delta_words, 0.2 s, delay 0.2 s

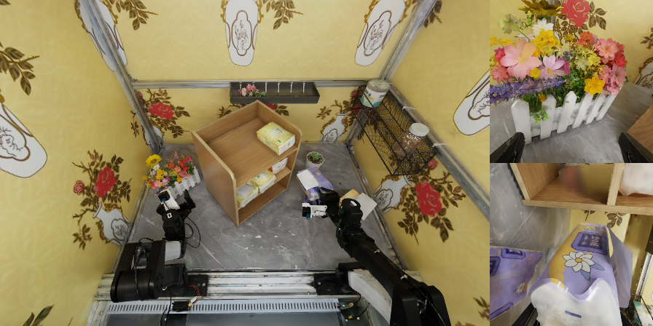R 309 752 446, -25 30 92, -10 -95 29, 52. L -304 777 449, -27 15 95, 93 -20 29, 89. Camera 902, -1 77 63, 100 1 0

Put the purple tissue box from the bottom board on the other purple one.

R right 9 down 8 near 3 cw 25 tipleft 1 close 41
